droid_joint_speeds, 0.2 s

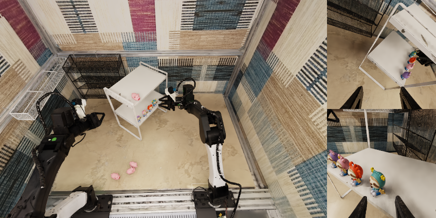R joints 10 133 100 9 -75 -23, 512 -51 184, 7 99 -11, 100 -7 -2, 42. L joints 0 58 60 -31 20 -21, 330 254 299, 81 -32 -48, -7 -88 47, 52. Camera -117 -60 898, 63 -1 -78, -3 -100 -1

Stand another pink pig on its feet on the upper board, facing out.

[-0.10, -0.23, -0.01, -1.16, 0.03, -1.01, 0.28, 0.00, 0.00, 0.00, 0.00, 0.00, 0.00, 0.43]
